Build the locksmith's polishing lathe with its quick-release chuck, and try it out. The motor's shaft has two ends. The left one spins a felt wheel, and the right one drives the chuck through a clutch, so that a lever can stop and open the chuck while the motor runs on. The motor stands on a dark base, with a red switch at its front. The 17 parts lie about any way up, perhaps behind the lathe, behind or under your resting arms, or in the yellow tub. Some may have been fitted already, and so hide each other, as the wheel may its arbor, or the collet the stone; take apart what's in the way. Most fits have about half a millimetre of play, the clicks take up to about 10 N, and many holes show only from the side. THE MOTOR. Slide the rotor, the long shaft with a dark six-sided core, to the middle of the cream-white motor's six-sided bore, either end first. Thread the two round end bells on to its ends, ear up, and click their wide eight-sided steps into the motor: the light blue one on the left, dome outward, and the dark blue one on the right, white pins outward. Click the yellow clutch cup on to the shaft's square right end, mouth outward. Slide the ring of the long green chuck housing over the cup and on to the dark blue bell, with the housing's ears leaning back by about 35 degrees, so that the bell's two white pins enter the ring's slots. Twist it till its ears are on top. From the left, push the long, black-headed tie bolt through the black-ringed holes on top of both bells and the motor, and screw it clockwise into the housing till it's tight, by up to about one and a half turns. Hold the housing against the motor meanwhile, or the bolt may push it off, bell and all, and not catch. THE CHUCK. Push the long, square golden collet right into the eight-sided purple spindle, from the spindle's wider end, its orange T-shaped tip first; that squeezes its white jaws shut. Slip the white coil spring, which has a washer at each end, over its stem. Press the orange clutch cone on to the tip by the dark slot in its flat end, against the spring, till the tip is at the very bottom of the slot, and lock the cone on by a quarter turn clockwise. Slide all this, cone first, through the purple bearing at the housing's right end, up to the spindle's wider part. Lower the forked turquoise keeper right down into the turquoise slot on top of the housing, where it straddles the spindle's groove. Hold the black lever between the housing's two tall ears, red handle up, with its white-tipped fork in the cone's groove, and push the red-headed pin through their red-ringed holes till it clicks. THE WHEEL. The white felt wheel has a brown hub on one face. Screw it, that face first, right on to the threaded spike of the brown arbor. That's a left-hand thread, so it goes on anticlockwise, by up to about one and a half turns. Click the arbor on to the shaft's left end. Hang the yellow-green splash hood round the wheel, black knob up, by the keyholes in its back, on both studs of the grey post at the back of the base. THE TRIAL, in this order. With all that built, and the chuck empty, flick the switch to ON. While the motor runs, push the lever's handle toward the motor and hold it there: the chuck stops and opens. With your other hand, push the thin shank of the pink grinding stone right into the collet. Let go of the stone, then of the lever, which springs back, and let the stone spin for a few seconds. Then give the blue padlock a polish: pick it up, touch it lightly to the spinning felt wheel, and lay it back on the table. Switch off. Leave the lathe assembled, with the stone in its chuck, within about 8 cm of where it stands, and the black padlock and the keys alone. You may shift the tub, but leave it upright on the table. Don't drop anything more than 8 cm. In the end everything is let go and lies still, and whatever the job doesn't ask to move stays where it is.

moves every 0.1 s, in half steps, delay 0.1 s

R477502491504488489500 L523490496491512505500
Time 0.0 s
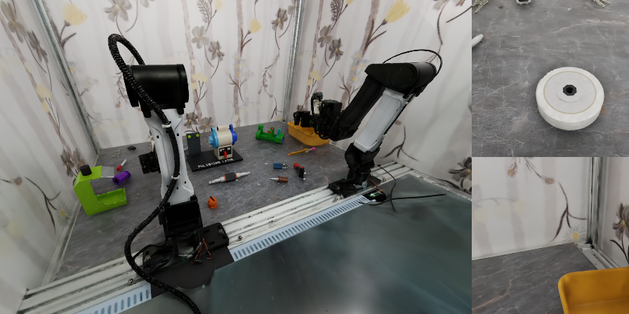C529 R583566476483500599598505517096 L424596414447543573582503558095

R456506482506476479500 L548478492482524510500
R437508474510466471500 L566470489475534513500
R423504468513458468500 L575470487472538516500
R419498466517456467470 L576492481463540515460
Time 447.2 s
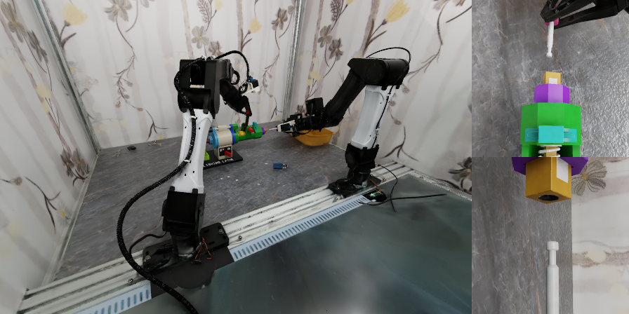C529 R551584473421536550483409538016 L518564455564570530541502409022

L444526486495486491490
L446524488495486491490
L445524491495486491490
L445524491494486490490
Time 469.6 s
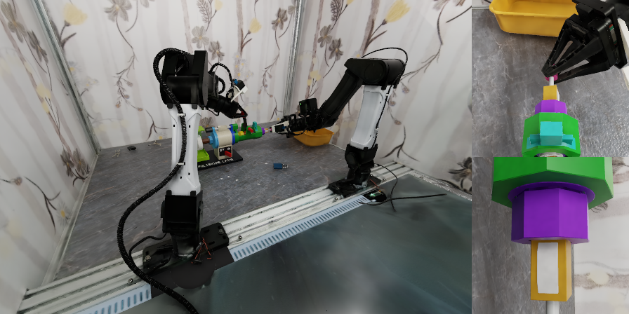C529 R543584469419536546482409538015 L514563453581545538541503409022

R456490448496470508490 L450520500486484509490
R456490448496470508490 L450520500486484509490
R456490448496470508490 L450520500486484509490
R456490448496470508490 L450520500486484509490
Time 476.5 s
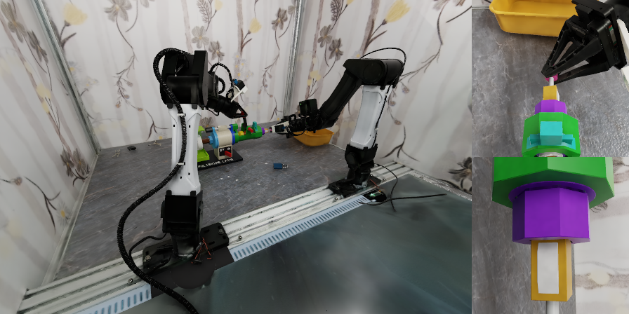C529 R543585469418535546484409539015 L514563453581545538541503409022

R478492477500490497490 L450520500486484509490
R479492478501484494490 L450520500486484509490
R478492480499482498490 L450520500486484509490
R478494480497480503490 L450520500486484509490
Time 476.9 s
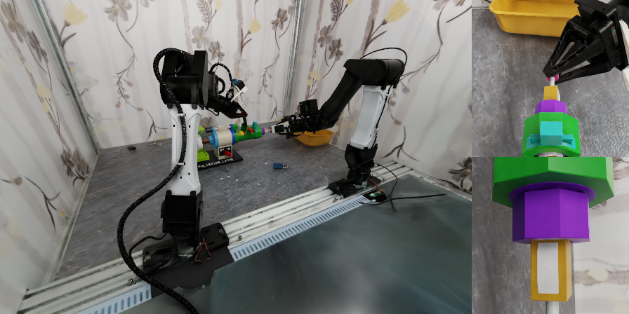C529 R543585469419535548483409538015 L514563453581545538541503409022

R478494480497480503490 L450520500486484509490
R478494480497480503490 L450520500486484509490
R478494480497480503490 L450520500486484509490
R478494480497480503490 L450520500486484509490
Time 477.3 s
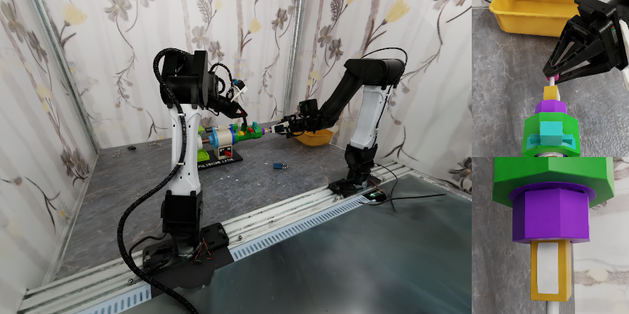C529 R543585469419535548483409538015 L514563453581545538541503409022

R478494480497480503490 L450520500486484509490
R479494478497482503490 L450520500486484509490
R479494478498482504490 L450520500486484509490
R479494478498482504490 L450520500486484509490
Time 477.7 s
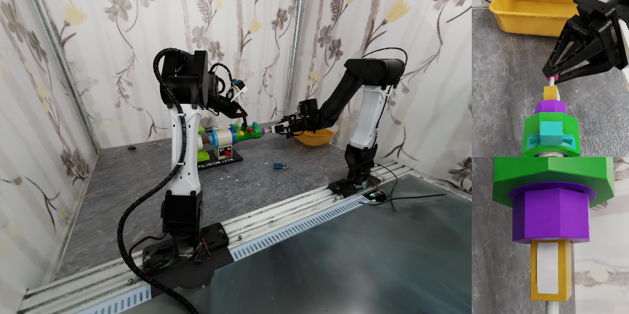C529 R543585469419535547483409539015 L514563453581545538541503409022

R479494478498482504490 L450520500486484509490
R479494478498482504490 L450520500486484509490
R479494478498482504490 L450520500486484509490
R479494478498482504490 L450520500486484509490
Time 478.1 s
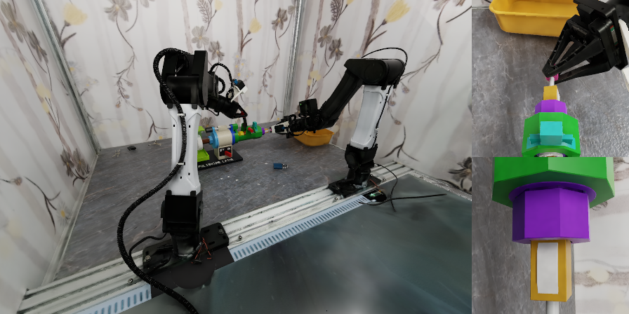C529 R543585469419535547483409539015 L514563453581545538541503409022

R479494478498482504490 L450520500486484509490
R479494478498482504490 L450520500486484509490
R479494478498482504490 L450520500486484509490
R479494478498482504490 L450520500486484509490
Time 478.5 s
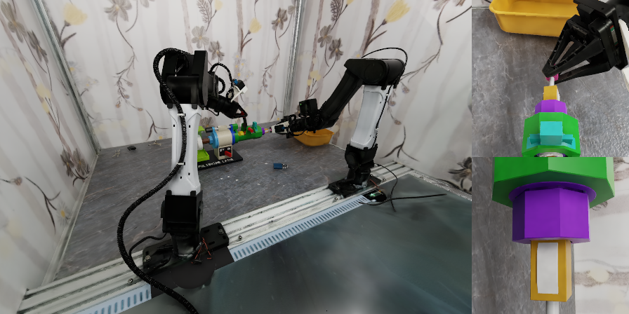C529 R543585469419535547483409539015 L514563453581545538541503409022

R479494478498482504490 L450520500486484509490
R479494478498482504490 L450520500486484509490
R479494478498482504490 L450520500486484509490
R479494478498482504490 L450520500486484509490
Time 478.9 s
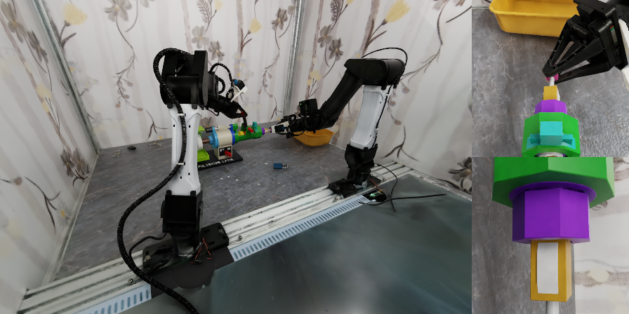C529 R543585469419535547483409539015 L514563453581545538541503409022

R479494478498482504490 L450520500486484509490
R479494478498482504490 L450520500486484509490
R479494478498482504490 L450520500486484509490
R479494478498482504490 L450520500486484509490
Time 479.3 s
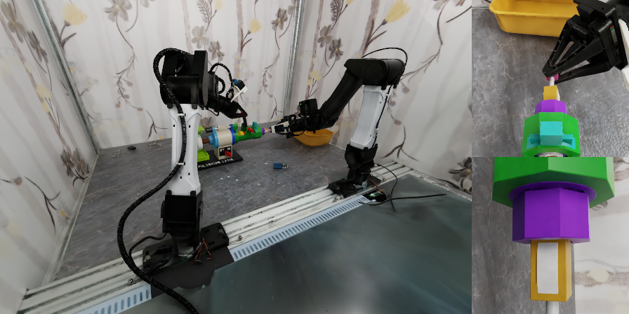C529 R543585469419535547483409539015 L514563453581545538541503409022

R479494478498482504490 L450520500486484509490
R479494478498482504490 L450520500486484509490
R479494478498482504490 L450520500486484509490
R479494478498482504490 L450520500486484509490
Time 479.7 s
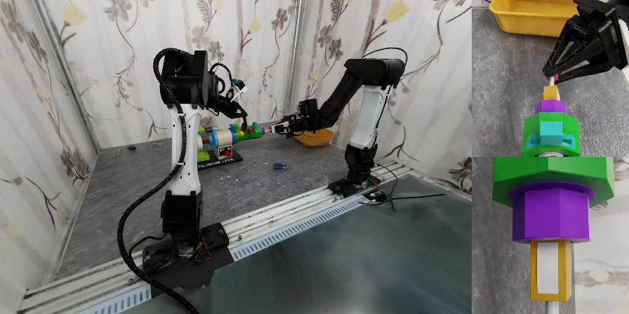C529 R543585469419535547483409539015 L514563453581545538541503409022

R479494478498482504490 L450520500486484509490
R479494478498482504490 L450520500486484509490
R479494478498482504490 L450520500486484509490
R479494478498482504490 L450520500486484509490
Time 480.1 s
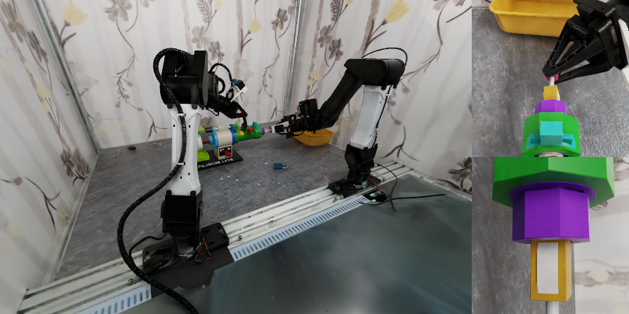C529 R543585469419535547483409539015 L514563453581545538541503409022

R479494478498482504490 L450520500486484509490
R479494478498482504490 L450520500486484509490
R479494478498482504490 L450520500486484509490
R479494478498482504490 L450520500486484509490
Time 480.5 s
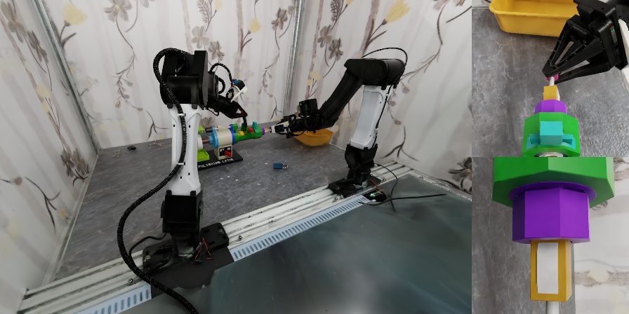C529 R543585469419535547483409539015 L514563453581545538541503409022

R479494478498482504490 L450520500486484509490
R479494478498482504490 L450520500486484509490
R479494478498482504490 L450520500486484509490
R479494478498482504490 L450520500486484509490
R479494478498482504490 L450520500486484509490
R479494478498482504490 L450520500486484509490
R479494478498482504490 L450520500486484509490
R478494477498482504490 L450520500486484509490
R479494478498482504490 L450520500486484509490
R479494478498482504490 L450520500486484509490
R479494478498482504490 L450520500486484509490
R479494478498482504490 L450520500486484509490
R478494477498482504490 L450520500486484509490
R479494478498482504490 L450520500486484509490
R479494478498482504490 L450520500486484509490
R479494478498482504490 L450520500486484509490
R479494478498482504490 L450520500486484509490
R479494478498482504490 L450520500486484509490
R479494478498482504490 L450520500486484509490
R479494478498482504490 L450520500486484509490
R478494477498482504490 L450520500486484509490
R479494478498482504490 L450520500486484509490
R479494478498482504490 L450520500486484509490
R479494478498482504490 L450520500486484509490
R479494478498482504490 L450520500486484509490
R479494478498482504490 L450520500486484509490
R479494478498482504490 L450520500486484509490
R479494478498482504490 L450520500486484509490
R479494478498482504490 L450520500486484509490
R479494478498482504490 L450520500486484509490
R479494478498482504490 L450520500486484509490
R479494478498482504490 L450520500486484509490
R479494478498482504490 L450520500486484509490
R478494477498482504490 L450520500486484509490
R479494478498482504490 L450520500486484509490
R479494478498482504490 L450520500486484509490
R479494478498482504490 L450520500486484509490
R479494478498482504490 L450520500486484509490
R479494478498482504490 L450520500486484509490
R479494478498482504490 L450520500486484509490
R479494478498482504490 L450520500486484509490
R479494478498482504490 L450520500486484509490
R479494478498482504490 L450520500486484509490
R479494478498482504490 L450520500486484509490
R479494478498482504490 L450520500486484509490
R479494478498482504490 L450520500486484509490
R479494478498482504490 L450520500486484509490
R479494478498482504490 L450520500486484509490
R479494478498482504490 L450520500486484509490
R479494478498482504490 L450520500486484509490
R479494478498482504490 L450520500486484509490
R487496487498490501490 L450520500486484509490
R497500497500498500490 L450520500486484509490
R497500497 L450520500486484509490
R497498497 L450520500486484509490
R497500497500498500517 L450520500486484509490
R497498497500498500517 L450520500486484509490
R496500495500498500515 L450520500486484509490
L450520500486484509490
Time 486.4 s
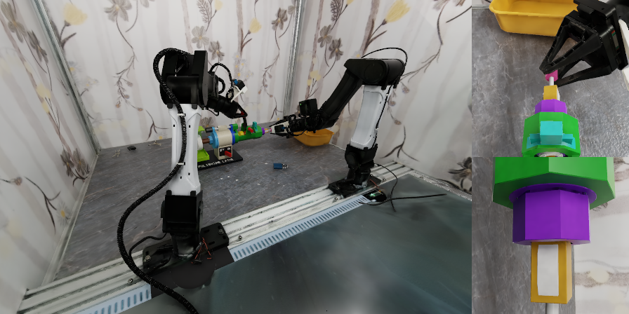C529 R543585469419535547483409539031 L514563453581545538541502409022

L450520500486484509490
L450520500486484509490
R523492494 L450520500486484509490
R548486486500502500500 L450520500486484509490
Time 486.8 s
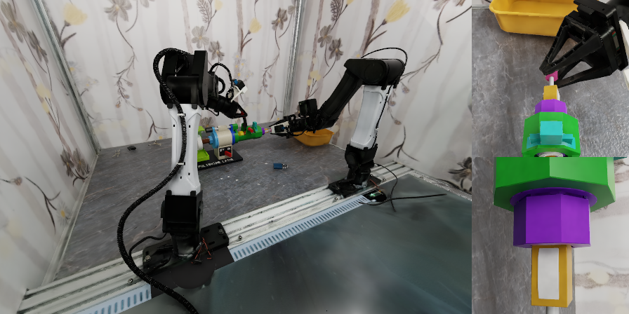C529 R542585468419535546483409539031 L514563453581545538541502409022

R566480476 L459518501486484514490
R574480470 L467516501483486520490
R548494473 L474516503481488524490
R526510478493496495500 L480514504481490527490
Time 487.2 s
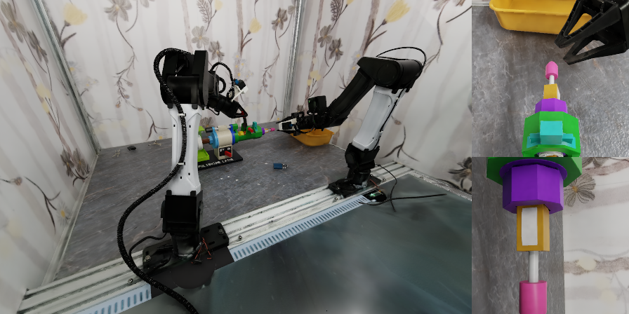C529 R552578466419532550485408535031 L514563453579549537541502409022

R510522484491496495500 L487514503482490525490
R508520488492498496500 L491512502485492526490
R508516491495500497500 L497512503486494524490
R509514492 L501510502486496524490
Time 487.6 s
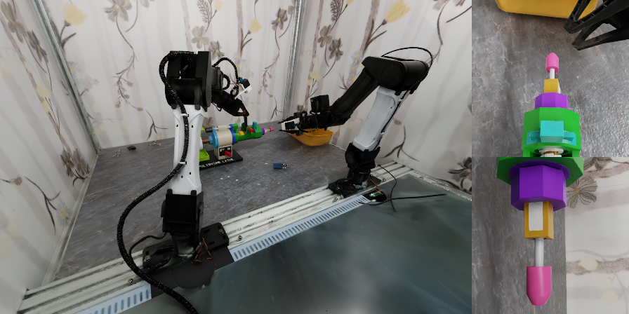C529 R552579465419534547484409537031 L516563454573558535542502409022

R508512494 L505508503488498523490
R507506496 L510506502489500525490
L517506502491502523490
L521504501492504522490
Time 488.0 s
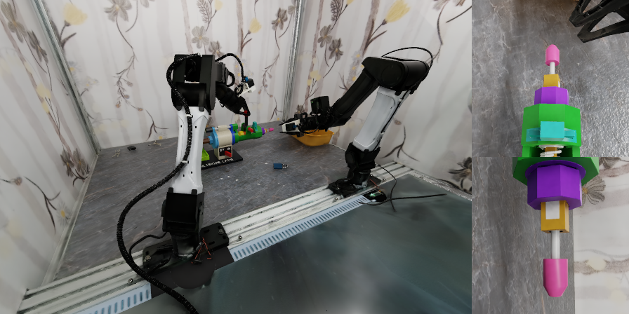C529 R553581464419536547483410539031 L517563455567567532542501409022

L516502500496504514490
L510502499499504508490
L509500498501504504515
L512500498500504503515
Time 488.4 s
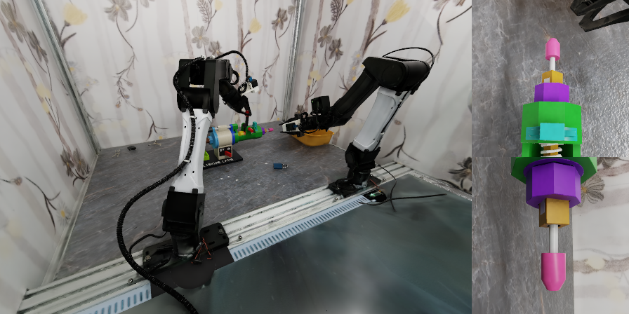C529 R553581464419536547483409539031 L518564455563572530542502409022

L510500499500504503513
L513492500
L512484498504504499500
L510482497505504496500
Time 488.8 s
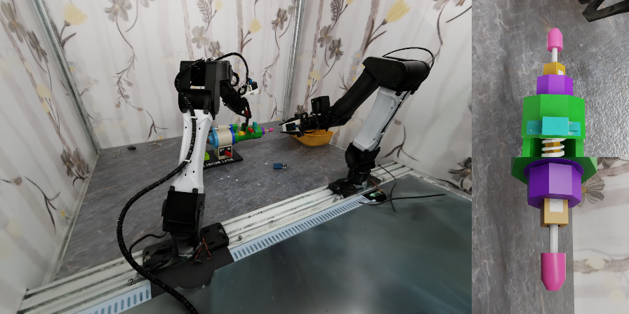C529 R553581464419536547483409539031 L517566455561574529542501409035

L497474490
L484466487
L476460484
L482458484
